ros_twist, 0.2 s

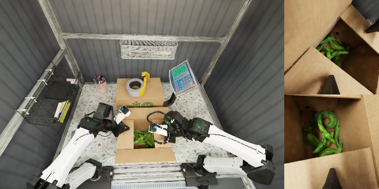R 155 -60 220, 28 47 -84, 96 -15 23, 0. L 187 118 220, 14 -73 -67, -76 -51 40, 0. Camera -120 69 897, 63 -5 -77, -4 -100 3

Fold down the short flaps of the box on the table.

right_twist: {linear: {x: 0.002, y: -0.001, z: -0.021}, angular: {x: -0.01, y: 0.01, z: -0.01}}
right_gripper: {position: 0.000}
left_twist: {linear: {x: 0.002, y: -0.002, z: -0.017}, angular: {x: 0.00, y: 0.00, z: 0.00}}
left_gripper: {position: 0.000}
